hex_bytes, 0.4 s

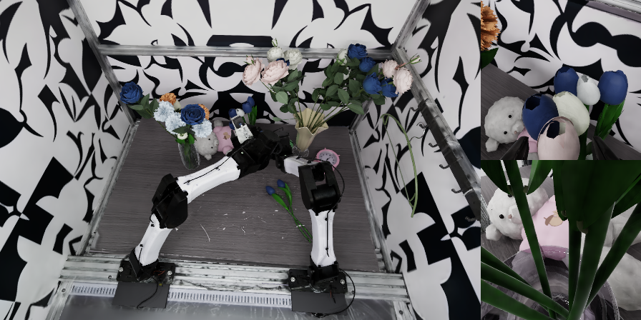R 49 902 686, -71 43 56, 62 1 79, 67. L 0 713 627, -35 19 92, 89 -25 39, 49. Camera 997, 0 83 57, 100 0 0

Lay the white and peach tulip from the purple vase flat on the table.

8008008008008008005447F07FF80F800800800788
